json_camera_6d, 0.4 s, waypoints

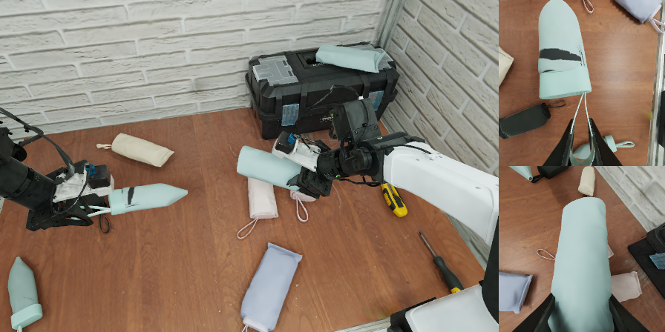R 96 20 699, -61 20 76, 30 -83 46, 51. L -313 95 602, 36 50 78, 25 76 -60, 20. Camera 701, 0 -63 -78
{"right": {"position": [0.096, 0.020, 0.699], "rotation": [-0.729, -0.514, -0.452, 0.301, -0.834, 0.462], "gripper": 0.051}, "left": {"position": [-0.313, 0.095, 0.602], "rotation": [0.898, -0.413, -0.151, 0.247, 0.759, -0.603], "gripper": 0.020}}

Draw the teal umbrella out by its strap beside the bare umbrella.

{"right": {"position": [0.112, -0.050, 0.713], "rotation": [-0.759, -0.501, -0.416, 0.410, -0.864, 0.293], "gripper": 0.012}, "left": {"position": [-0.332, 0.134, 0.586], "rotation": [0.807, -0.590, -0.027, 0.472, 0.671, -0.572], "gripper": 0.000}}
